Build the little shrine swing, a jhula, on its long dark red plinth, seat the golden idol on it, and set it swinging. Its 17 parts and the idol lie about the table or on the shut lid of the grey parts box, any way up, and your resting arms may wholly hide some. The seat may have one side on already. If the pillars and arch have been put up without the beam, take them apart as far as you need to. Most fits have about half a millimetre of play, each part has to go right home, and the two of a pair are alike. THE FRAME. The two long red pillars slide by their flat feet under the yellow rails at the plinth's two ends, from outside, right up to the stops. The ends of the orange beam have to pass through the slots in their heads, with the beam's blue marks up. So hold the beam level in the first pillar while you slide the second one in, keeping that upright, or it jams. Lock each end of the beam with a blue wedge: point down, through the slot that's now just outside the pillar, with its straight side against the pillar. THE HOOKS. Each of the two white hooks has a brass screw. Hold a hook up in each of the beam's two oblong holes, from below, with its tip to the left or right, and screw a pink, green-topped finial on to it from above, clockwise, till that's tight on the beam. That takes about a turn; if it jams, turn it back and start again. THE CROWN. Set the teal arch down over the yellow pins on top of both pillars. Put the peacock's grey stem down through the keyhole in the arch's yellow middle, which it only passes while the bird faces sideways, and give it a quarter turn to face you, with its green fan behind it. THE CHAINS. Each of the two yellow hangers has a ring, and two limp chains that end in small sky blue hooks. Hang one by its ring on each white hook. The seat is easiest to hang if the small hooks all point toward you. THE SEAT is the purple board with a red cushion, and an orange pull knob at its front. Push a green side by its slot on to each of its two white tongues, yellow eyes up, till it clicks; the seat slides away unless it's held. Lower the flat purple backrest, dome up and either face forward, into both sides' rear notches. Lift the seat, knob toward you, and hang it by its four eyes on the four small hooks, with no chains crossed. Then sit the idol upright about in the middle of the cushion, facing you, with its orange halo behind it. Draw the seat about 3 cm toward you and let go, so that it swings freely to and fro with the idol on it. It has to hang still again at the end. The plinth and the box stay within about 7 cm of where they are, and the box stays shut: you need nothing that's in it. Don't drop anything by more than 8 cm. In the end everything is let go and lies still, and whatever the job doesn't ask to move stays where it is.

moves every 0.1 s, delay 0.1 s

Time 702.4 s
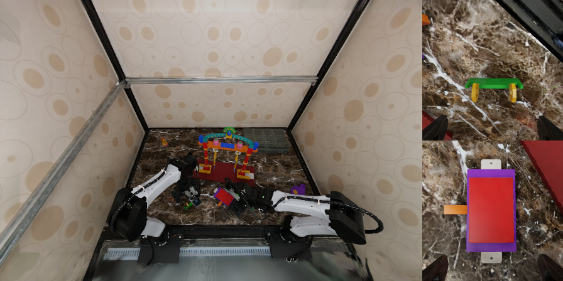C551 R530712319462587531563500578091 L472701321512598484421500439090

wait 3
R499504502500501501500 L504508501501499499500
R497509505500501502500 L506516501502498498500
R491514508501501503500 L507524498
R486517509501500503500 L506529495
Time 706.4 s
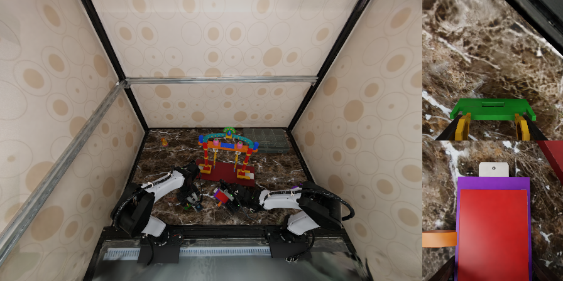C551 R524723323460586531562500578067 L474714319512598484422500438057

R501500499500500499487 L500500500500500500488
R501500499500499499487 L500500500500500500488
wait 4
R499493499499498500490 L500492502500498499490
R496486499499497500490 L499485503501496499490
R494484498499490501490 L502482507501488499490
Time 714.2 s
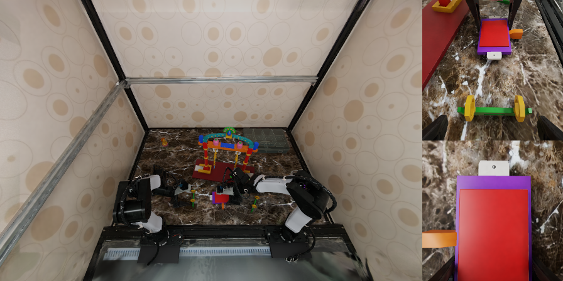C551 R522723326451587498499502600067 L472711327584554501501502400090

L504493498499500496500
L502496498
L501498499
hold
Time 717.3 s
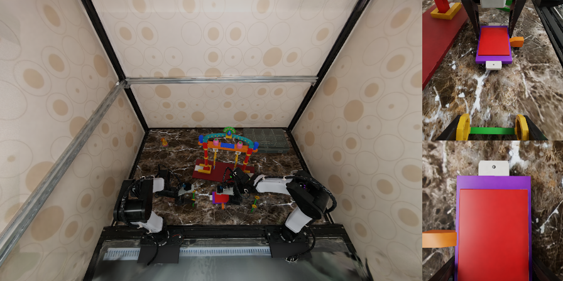C551 R522723326451587498499502600067 L477713326586551501501500400057

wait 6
L500497499
L500493498498500500490
L503493503501499502490
L507492509503498504490
L516493513505497505490
L523496514504495506490
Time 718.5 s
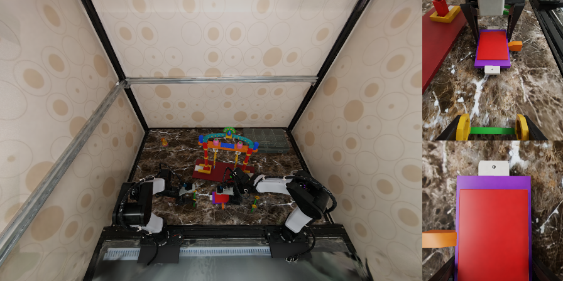C551 R522723326451587498499502600067 L481710326586552501500502400057

L527498512501495506490
L526498514501494505490
L517498516502493504490
L514501514502493504490
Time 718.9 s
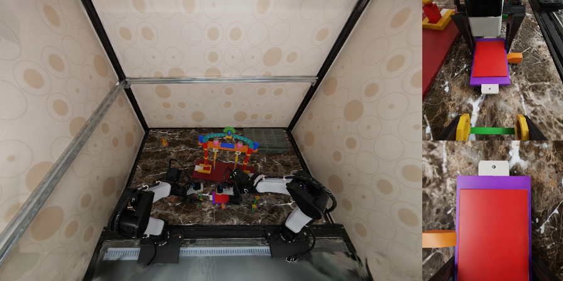C551 R522723326451587498499502600067 L490710326584555499500499400057

L512502513502494503490
L512502511502496503490
L510502511503497502490
L508503511503497502490
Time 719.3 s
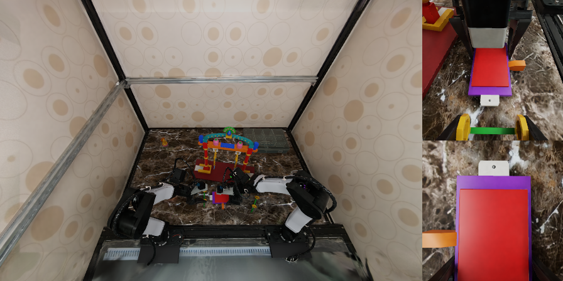C551 R522723326451587498499502600067 L494711326583556498500497400057

L508502510504497501490
L506501511504497501490
L506500509504498500490
L506500509504498500490
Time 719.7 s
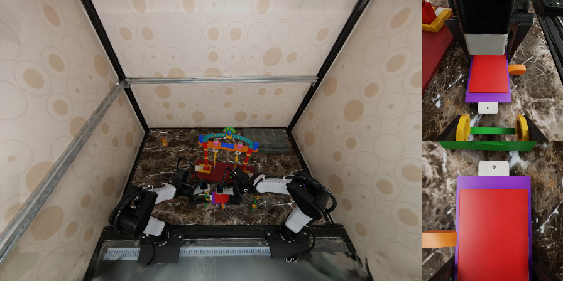C551 R522723326451587498499502600067 L496712325583555498500496400057

L505500508504499500490
L503500508504499501490
L501500508504498501490
L501499508504498501490
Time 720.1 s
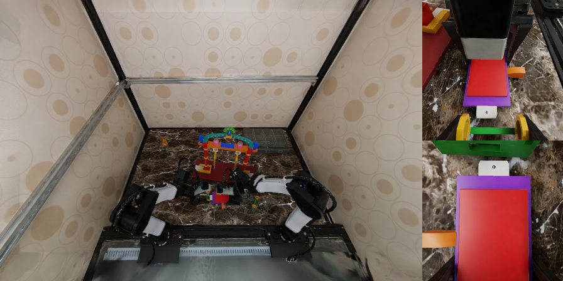C551 R522723326451587498499502600067 L497712325584555497500495400057

L500499508504498501490
L500499509505498501490
L500499509505498501490
L500499508504498501490
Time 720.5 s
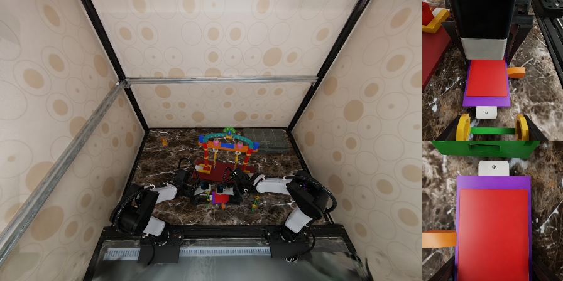C551 R522723326451587498499502600067 L497712325583555498500496400057

L500499506503499501490
L500499504
L500499503
L501498502
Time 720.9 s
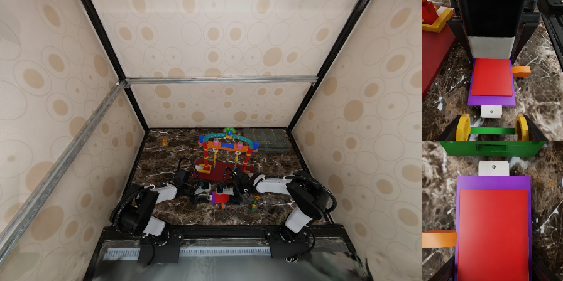C551 R522723326451587498499502600067 L497712327583556500501498400057

L501498502
L501498502
L501498502
L501498502
L501498502
L501498502
L501498501
hold
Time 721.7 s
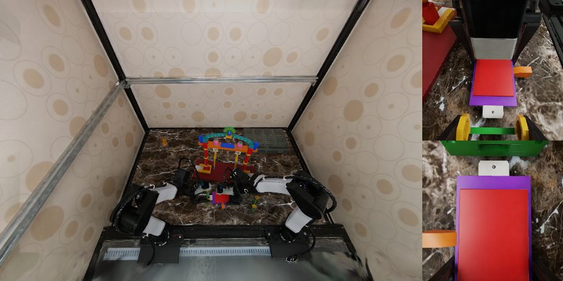C551 R522723326451587498499502600067 L497712327583556500501498400057

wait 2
L501500500
L502501501501500500490
L505501501
L506502501
L505504501
L503505500498499501490
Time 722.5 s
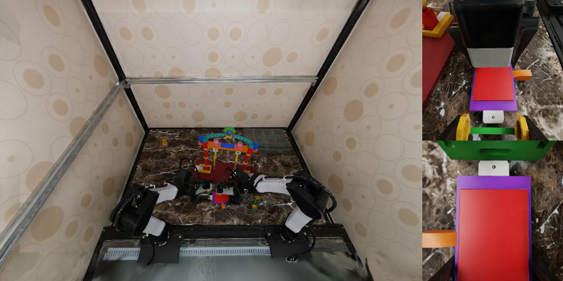C551 R522723326451587498499502600067 L499711327583556500499501400057

L501505500
L500504500
L500504501
L500503501
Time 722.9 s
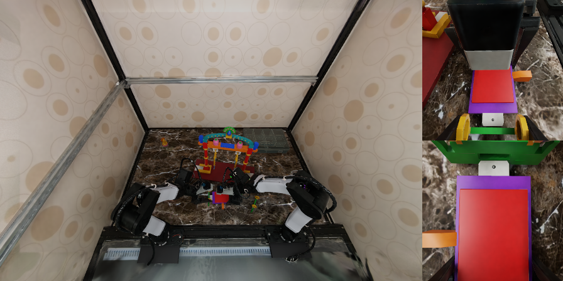C551 R522723326451587498499502600067 L499712327583556499499500400057

L500503501
hold
hold
hold
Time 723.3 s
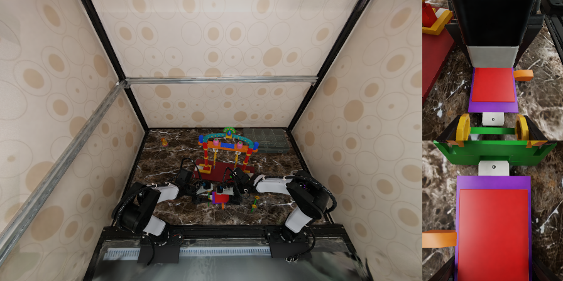C551 R522723326451587498499502600067 L499713327583556500501498400057

hold
L502499501501500498490
L504498502
L506498501501500497490
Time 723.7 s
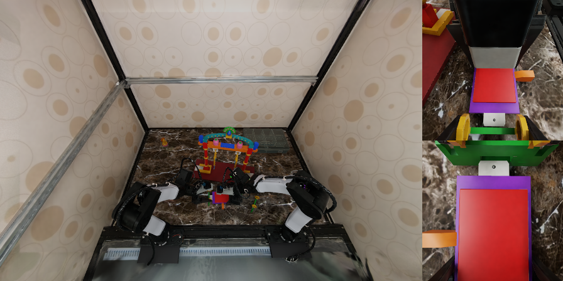C551 R522723326451587498499502600067 L500712328583556500501499400057

L507499499501500497490
L509499499
L510499498
R497500500 L512498498501501497490
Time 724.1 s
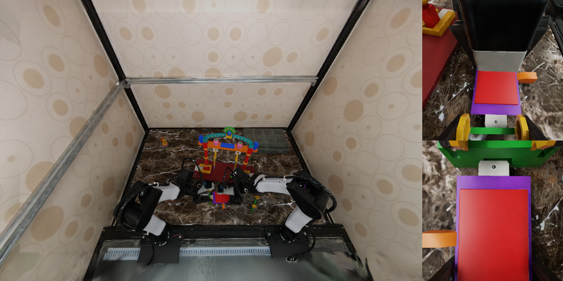C551 R523723326452588498500502600067 L501713328583556502503499400057

R496500500 L513497497501501497490
R495500499 L515497496501502497490
R494500499 L500500500500500500490
R492500498 L500500500
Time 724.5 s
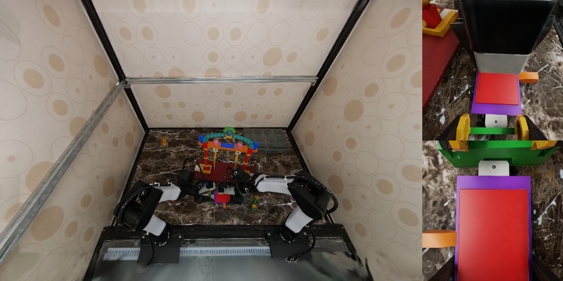C551 R525723327453589499500501600067 L502713329582557503504499400057

R492500498500499503490
R492500498500499503490
R492500498500499503490 L498499497499502498490
R492500498500499503490 L497499494499504496490
R492500498 L495499493499505495490
R492500498 L493499491499506494490
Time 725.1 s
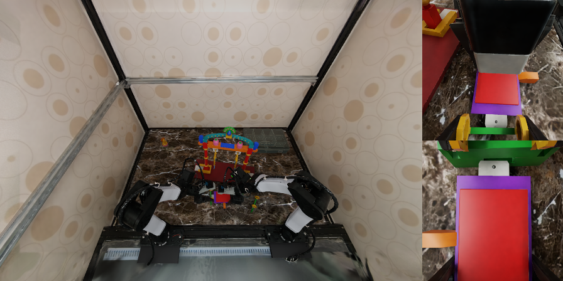C551 R524723327453588499500501600067 L502713329583556502503499400057

R493501498 L493499490499505494490
R495501499 L494500491499505496490
R498502498 L495501491500504496490
R499502498 L496501491499504497490
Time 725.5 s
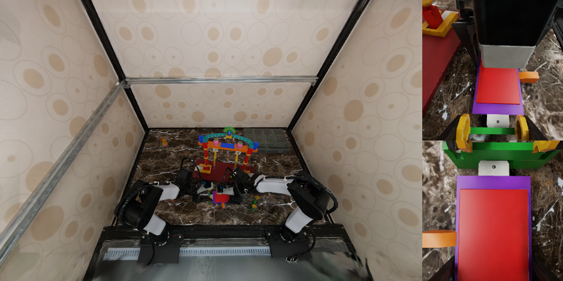C551 R522722327452587500499499600067 L500713329584554502502500400057

R500501498 L497501491499503497490
R501502497 L498501491498503497490
R501501497 L499501491498503498490
R501501497 L499501491498503498490
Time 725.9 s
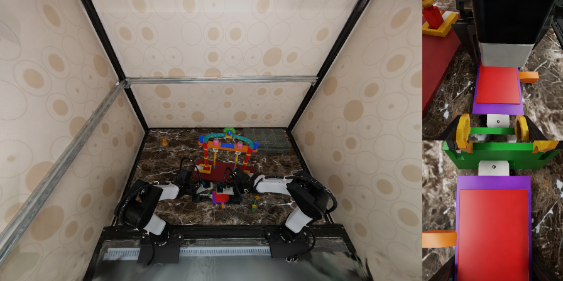C551 R522723327451587500499499600067 L499713329584554502502500400057

R501501498 L499501491498503498490
R501501498 L499501491498503498490
R502501499 L499501493498502498490
R502500500 L499501494
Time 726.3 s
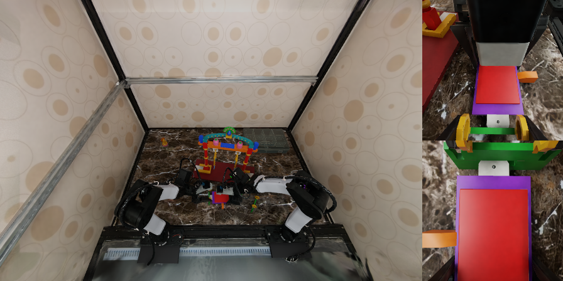C551 R522723326450587498499502600067 L499713328585553500500500400057

R502500501 L500501496
R502500503 L500501497
R502500503 L500501498
R502500503 L499501498
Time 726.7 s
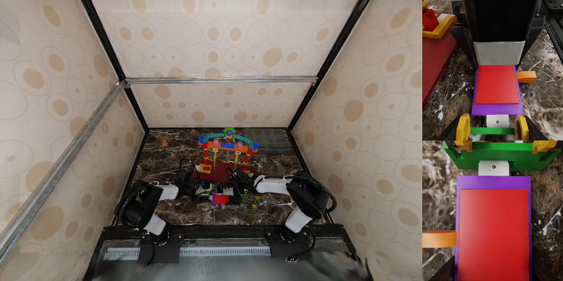C551 R522723326450587498499502600067 L499713327586552499499499400057

R502500503 L499501498
R502500503
R502500503
R502500503
R502500503
R502500503
R502500503
R502500503
R501500502
L499502502
L499501502
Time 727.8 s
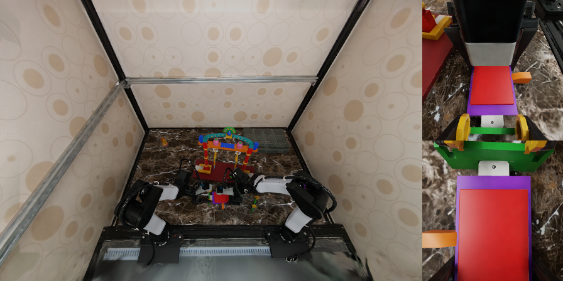C551 R522723326450587499499501600067 L499713326586551498499498400057

L499501502
L499501502
L499501502
L501500504502498502490
L503499507504497503490
L503498508504496503490
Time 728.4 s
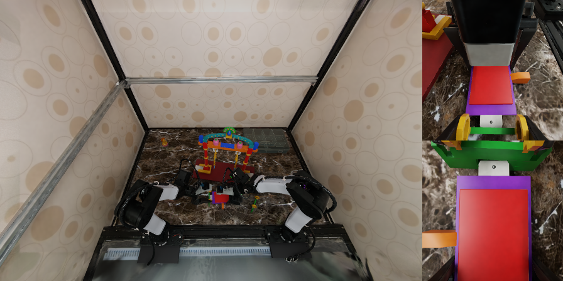C551 R522723326451587499499501600067 L499713327586552498499498400057

L504497509505495504490
L505497510505495503490
L507496511506496502490
L508495512506497501490
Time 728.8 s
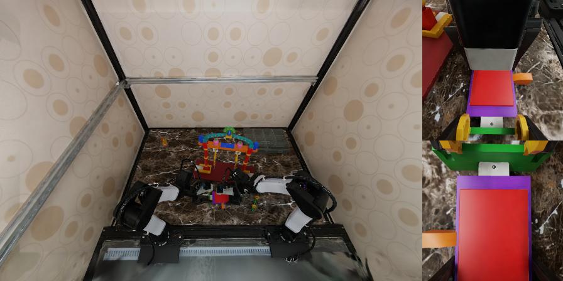C551 R522723326451587499499501600067 L500713327584554500501499400057

L509494513506497501490
L508493513506497500490
L510493513505497500490
L511493513505498499490
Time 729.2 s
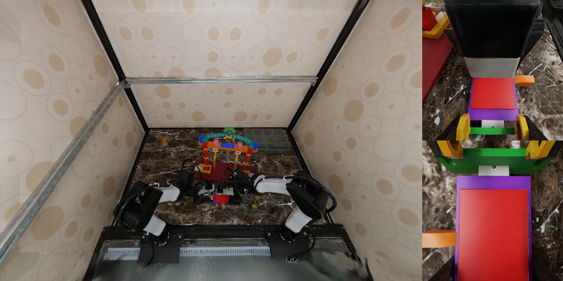C551 R522723326451587499499501600067 L502713327584555501502499400057

L511493513505498499490
L512493513505498499490
L514493512505498499490
L512493512505498499490
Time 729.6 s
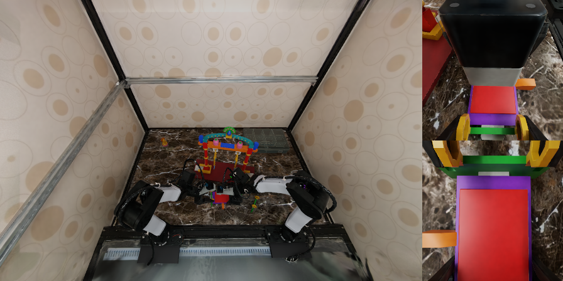C551 R523723326452587499499501600067 L504713327583555501502499400057

L512493512505498498490
L514493512505498498490
L514493512505498498490
R498500499 L514493511505499498490
